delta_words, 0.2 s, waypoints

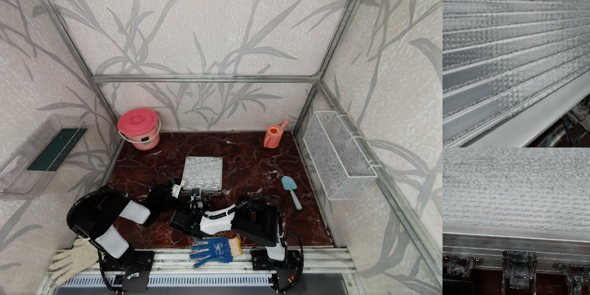R -99 823 360, 0 48 88, 100 -4 2, 51. L -151 865 386, 71 53 46, 70 -55 -45, 12. Camera 886, 0 77 64, 100 0 0

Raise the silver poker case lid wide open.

R right 15 up 6 tipaway 3 ccw 3 tipleft 1 open 1 L down 3 away 2 tipnear 4 tipright 1 close 12
